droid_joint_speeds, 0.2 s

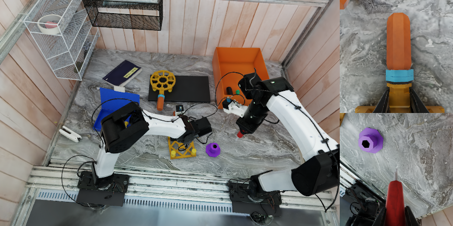R joints 22 78 75 -88 1 -30, 195 -233 184, -3 -1 -100, 77 -64 -1, 23. L joints -62 113 69 -37 -32 -72, 254 11 26, 55 13 -83, 20 -98 -2, 22. Camera -186 33 894, 52 3 -85, 7 -100 1

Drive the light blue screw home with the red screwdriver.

[0.00, 0.00, 0.01, 0.00, 0.00, 0.00, 0.80, 0.00, 0.01, -0.01, 0.02, 0.00, 0.00, 0.82]
